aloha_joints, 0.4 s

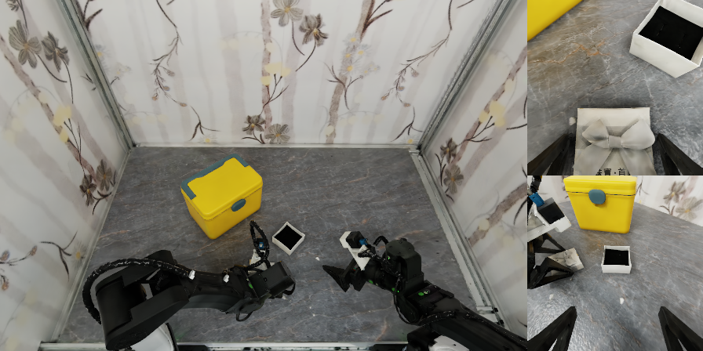R joints 24 50 10 13 -23 -12, 229 -131 104, 58 68 -44, 76 -65 -1, 88. L joints -61 91 35 -9 -30 -48, 217 75 18, 61 -9 -79, -15 -99 0, 93. Camera -137 79 879, 64 -1 -77, -1 -100 1
[-1.073, 1.589, 0.608, -0.158, -0.517, -0.843, 0.98, 0.412, 0.881, 0.170, 0.228, -0.402, -0.205, 0.93]

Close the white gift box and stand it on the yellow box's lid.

[-1.073, 1.591, 0.613, -0.169, -0.520, -0.843, 0.88, 0.412, 0.881, 0.170, 0.228, -0.402, -0.205, 0.93]
